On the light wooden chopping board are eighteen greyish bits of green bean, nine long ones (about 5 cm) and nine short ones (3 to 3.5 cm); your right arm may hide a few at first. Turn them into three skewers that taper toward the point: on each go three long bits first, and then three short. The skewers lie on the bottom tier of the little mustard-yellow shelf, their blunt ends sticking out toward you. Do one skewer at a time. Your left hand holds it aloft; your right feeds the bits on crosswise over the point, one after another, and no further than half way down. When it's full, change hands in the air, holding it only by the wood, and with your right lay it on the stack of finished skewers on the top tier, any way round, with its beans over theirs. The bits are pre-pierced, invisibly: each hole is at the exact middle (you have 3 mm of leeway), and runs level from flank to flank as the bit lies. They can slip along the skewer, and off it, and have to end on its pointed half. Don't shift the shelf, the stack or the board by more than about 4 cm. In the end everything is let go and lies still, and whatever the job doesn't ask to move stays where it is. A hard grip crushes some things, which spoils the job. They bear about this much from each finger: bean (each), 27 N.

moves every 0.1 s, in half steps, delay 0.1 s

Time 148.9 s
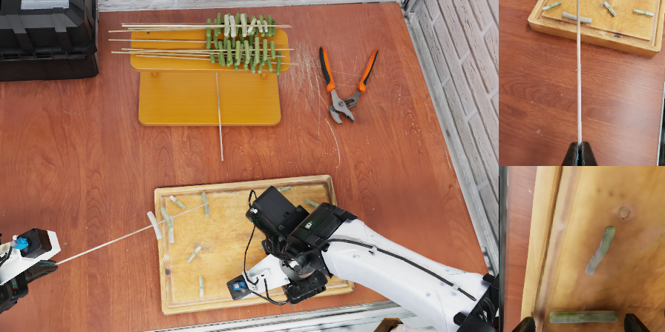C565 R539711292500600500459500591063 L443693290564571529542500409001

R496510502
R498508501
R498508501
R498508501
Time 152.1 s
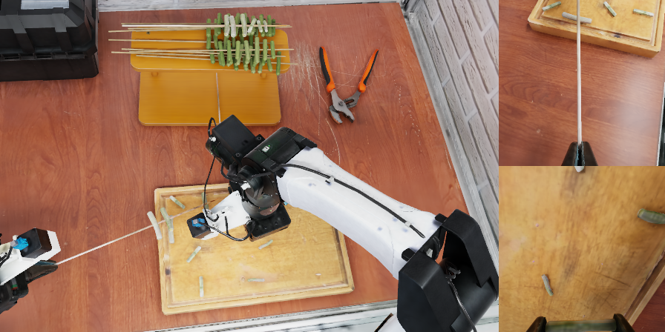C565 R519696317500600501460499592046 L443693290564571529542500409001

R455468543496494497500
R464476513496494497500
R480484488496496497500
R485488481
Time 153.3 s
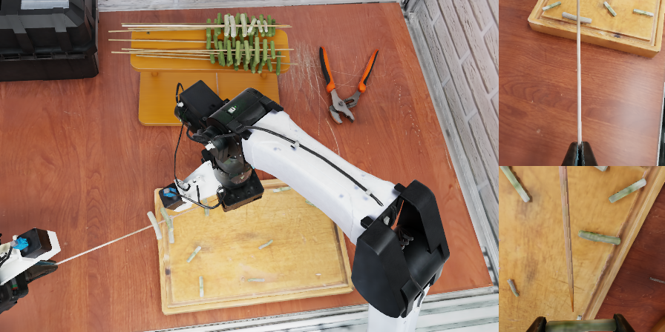C565 R511692322501600500458500591046 L443693290564571529542500409001

R497498499
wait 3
R495500496
R491500491
R489500488
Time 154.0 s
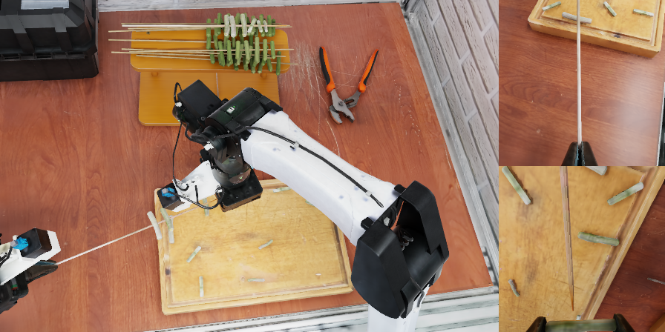C565 R511691322500600500458500591046 L443693290564571529542500409001

R489500488
R489500488
R489500488
R489500488
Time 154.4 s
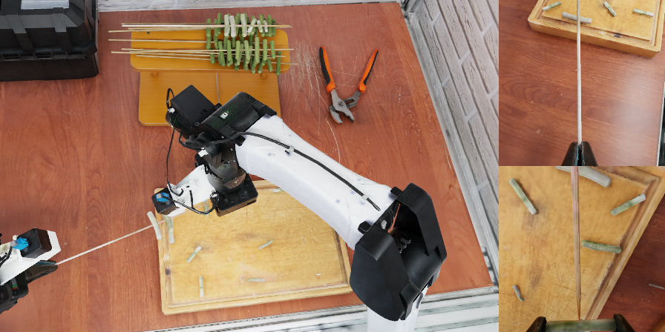C565 R509691320500600500458500591046 L443693290564571529542500409001

R489500488
R483500489
R472502486499498503500
R453504480497498506500
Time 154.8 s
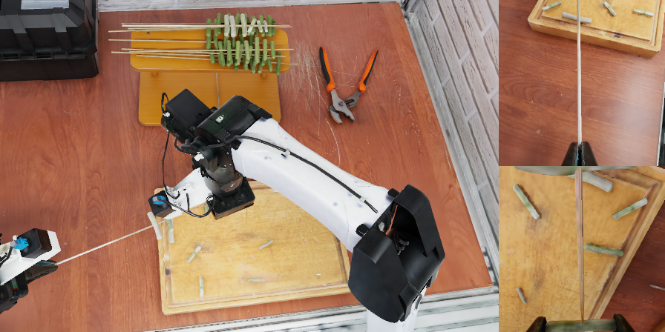C565 R508691319502600501459500591046 L443693289564571529542500409001

R438506474496498509500
R425508470494500510500
R418510467494502510500
R429510470496502509500
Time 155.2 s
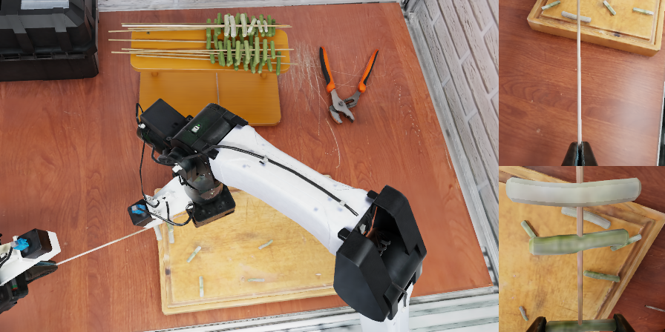C565 R497693315499600499456500590046 L443693289564571529542500409001

R442508472496504509500
R461506483498504508500 L503496501
R466502487498502508500 L503496501
R472502490498502508500 L503496501
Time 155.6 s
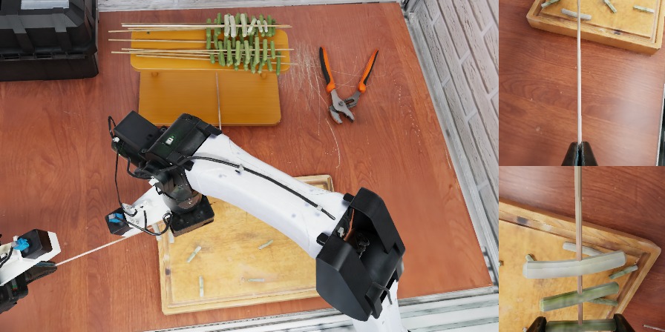C565 R492694312498600498458501591046 L442693289563572529542500409001

R476502490497500506500 L504496503
R483502493498500505500 L503496501
R484502495498498505500 L503496501
R485502494
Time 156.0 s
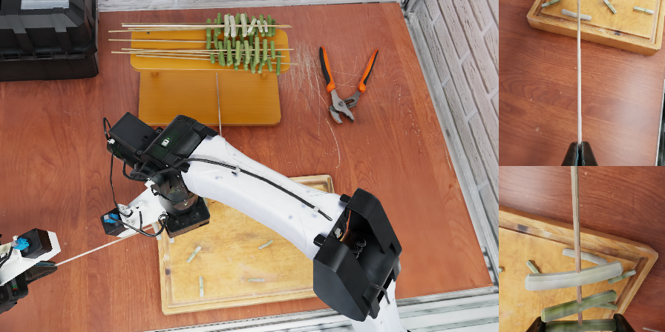C565 R491694311497600498458500591046 L443693289563572529542500409001

R485502494498498505500
R485502494
R486502496
R488502495
R491502496
R493502495
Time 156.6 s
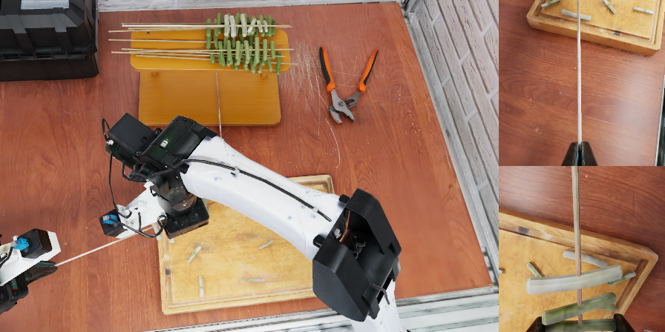C565 R490694311497600498458500591046 L443693289564572529542499409001

R495502498
R497502499
hold
hold
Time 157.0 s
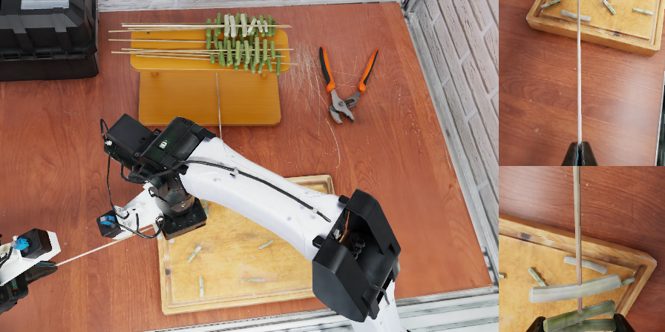C565 R489694310495600497458500591046 L443693289564571529542499409001

R504502503
R505502502
R505502502
R505502502
R506502503
R506502503
R505502502
R505502502
R505502502
R504502503
R504502503
R504502503
R504500503
R504500503
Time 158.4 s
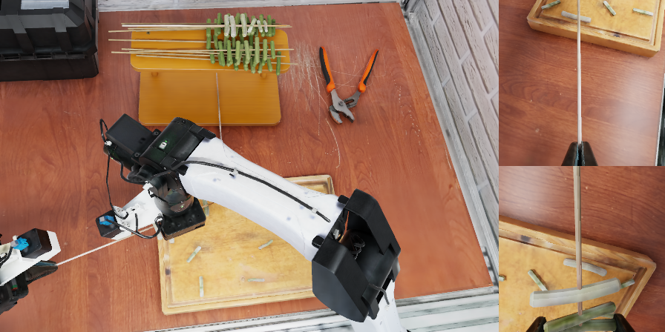C565 R488694310494600497458500591046 L443693289564571529542500409001

R504500503
hold
R504500503499500498514
R504500503499502498514
R503500501499502498509
R503496501 L493508499497498506499
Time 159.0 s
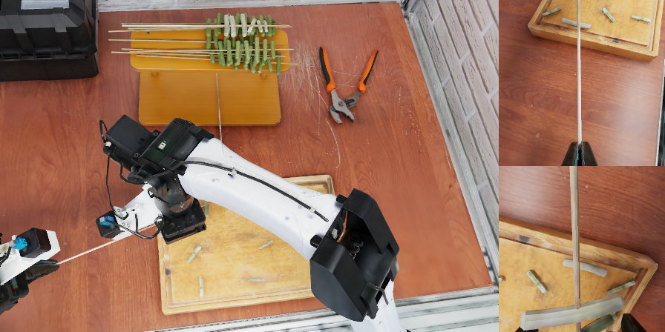C565 R488695310495600497458501591059 L444692290566569530542500409001

R503494501 L492508498497498506499
R503494501 L492508498497498506499
R507482505 L492508498497498506499
R510472510 L494508497497500506499
R515450515 L495508498496500505499
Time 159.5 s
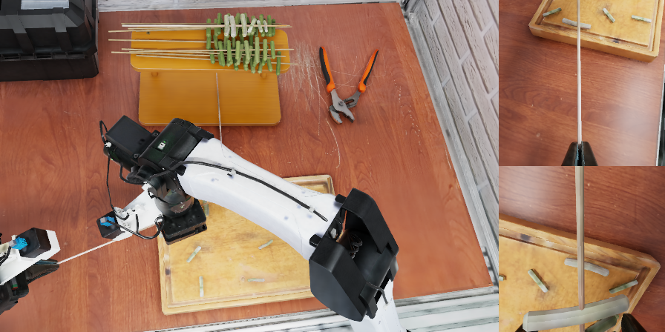C565 R489694310496600496458502591059 L443692290565570530542500409001

R517432518 L495506498
R528432494502510499500 L497504499
R538440466503522496500
R552464415502544492500
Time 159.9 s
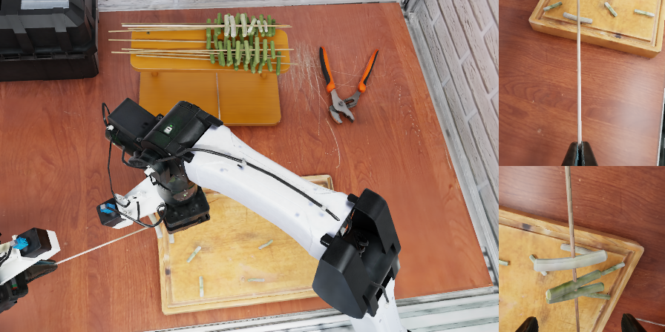C565 R491687312497600497462501592059 L443693290564571530542500409001

R555474379504562491500
R542518381506554494500
R525560409508542502500
R513588448508530507500
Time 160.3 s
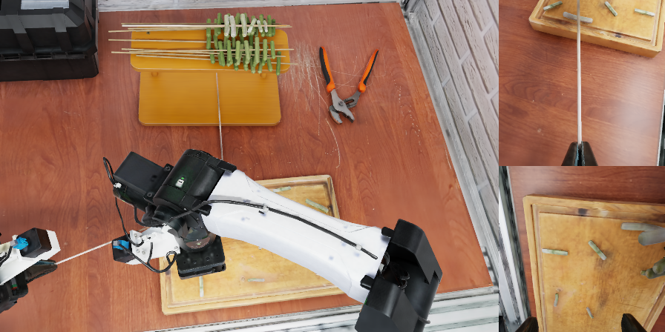C565 R501690290506600497481504598059 L443693290564571530542500409001

R496592472508520511500
R479564491510514518500
R469544494511508521500
R468522499509504520500
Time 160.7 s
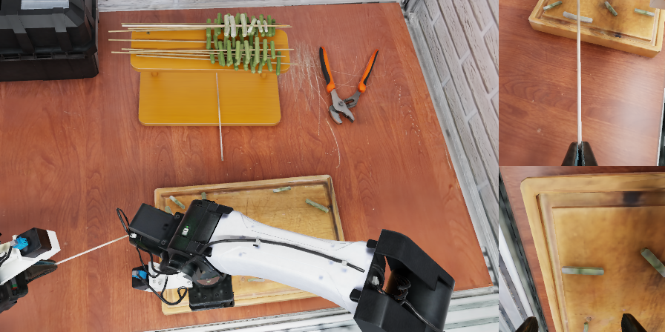C565 R505705285508600497489504599059 L443693290564571530542500409001

R473510501507504517500
R478496505506502515500
R483492502507502512500
R488492502505500509500
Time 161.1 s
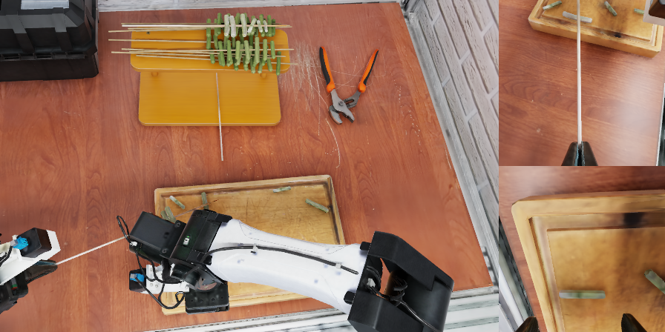C565 R503707285505600498490502599059 L443693290564571529542500409001

R489490501505500509500
R489488501505500509500
R489488501505500509500
R491488500504500507500
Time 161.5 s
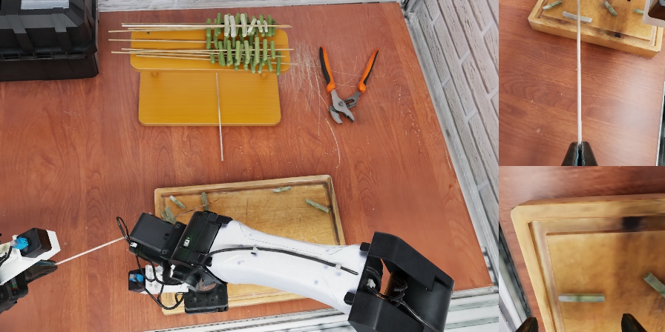C565 R503707285503600499490501600059 L443693290564571529542500409001

R494492501
R498496501
hold
hold
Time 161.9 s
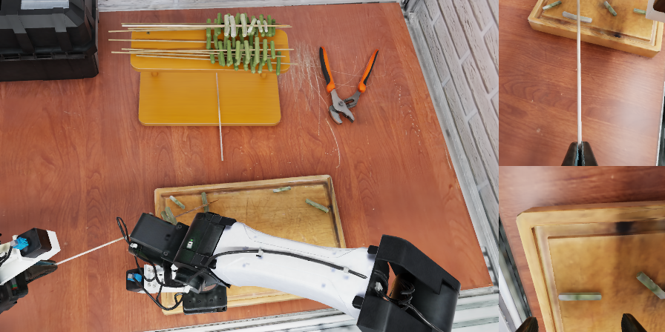C565 R502706285501600501490499600059 L443693290564571529542500409001

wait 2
R498512501498504501495
R496526500500508500495
R496534500500510500494
R494538501499508498500
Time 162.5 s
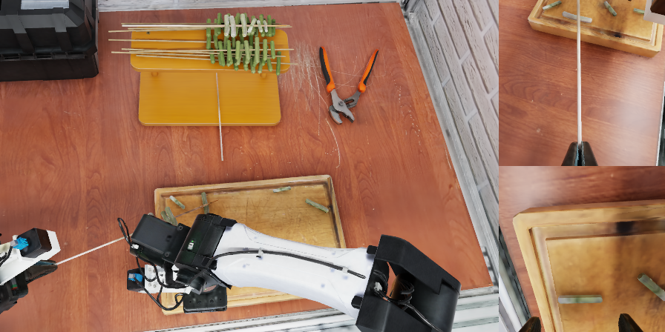C565 R502708285500600501493499600054 L443693290564571529542500409001

R494534501
R496532502
R500526500
R502522499
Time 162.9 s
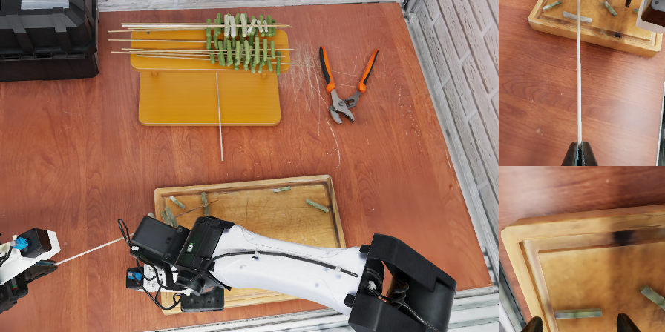C565 R501710286499600501495498600053 L443693290564571529542500409001

R502520499
R504520498
R504520498
R504518498
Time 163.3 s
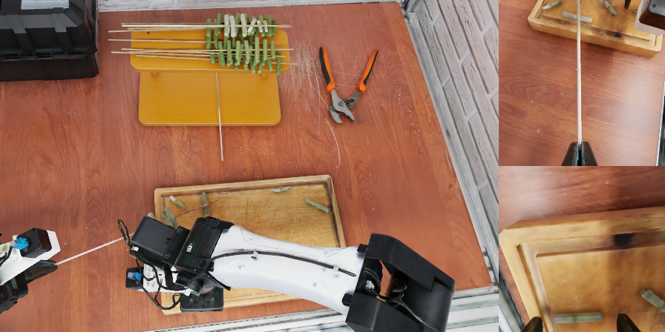C565 R501712286501600501495499600053 L443693290564571529542500409001

R502510499
hold
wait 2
R500502500498500501495
R500502500498500501495
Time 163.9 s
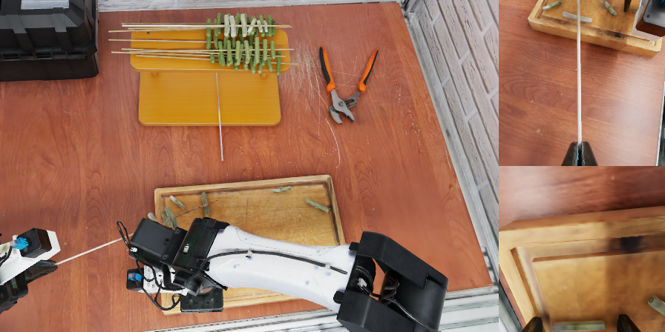C565 R501712286501600501495499600051 L443693290564571529542500409001

R502502499500500500494
R502502499500500500494
R502502499500500500494
R502502499500500500494
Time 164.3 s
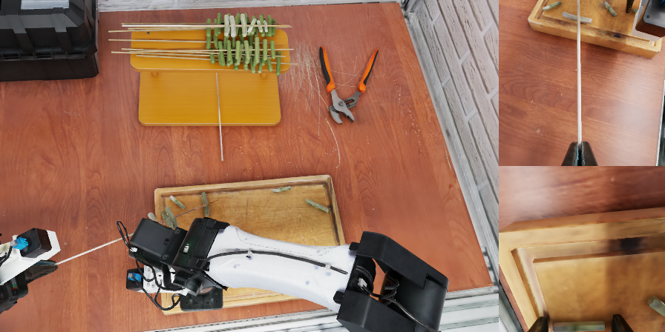C565 R501712286501600501495499600043 L443693290564571529542500409001

R502502499500500500494
R502502499500500500494
R503502501500500500494
R503502501499500498494
